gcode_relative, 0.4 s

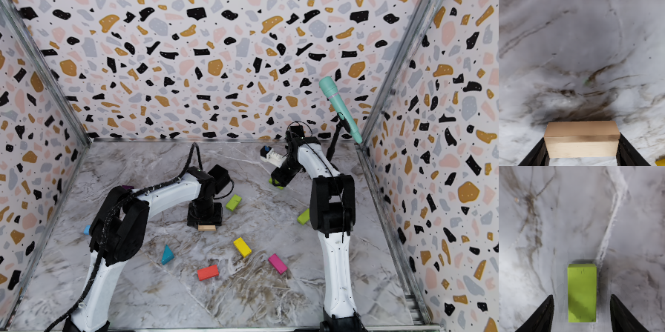R 529 -206 36, 21 27 -94, 80 -60 1, 54. L 346 46 20, 0 0 -100, 0 -100 0, 58. Camera -129 -63 897, 64 -3 -77, -2 -100 3

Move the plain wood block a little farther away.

T1 G91 G1 X2.2 Y0.3 Z-5.5 A0.0 B0.0 C0.0 S53.5
T2 G91 G1 X0.0 Y0.0 Z0.0 A0.0 B0.0 C0.0 S47.8
